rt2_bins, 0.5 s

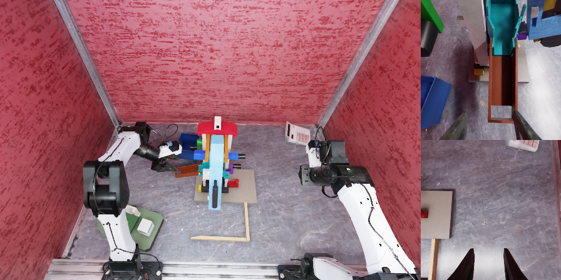R 288 -307 225, 52 0 -85, 0 -100 0, 33. L 375 189 150, 2 -74 -67, -100 -2 -1, 53. Camera -122 37 898, 65 1 -76, 2 -100 1

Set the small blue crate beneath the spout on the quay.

0 128 128 128 128 128 128 168 169 138 132 141 137 199 121
